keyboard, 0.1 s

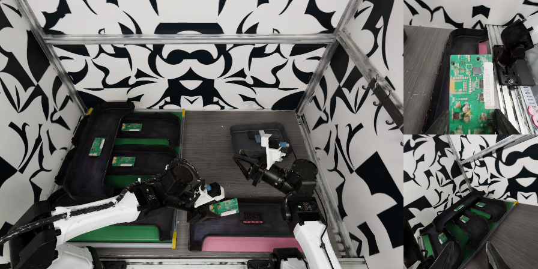R 121 591 374, -78 4 62, 59 38 71, 37. L 51 725 258, 85 52 -4, 2 -10 -99, 46. Camera 911, 1 79 61, 100 -1 0

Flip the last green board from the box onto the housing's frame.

R> d5 f7 w6 k2 e1 l2 x1 L> f10 w1 i1 j3 x7
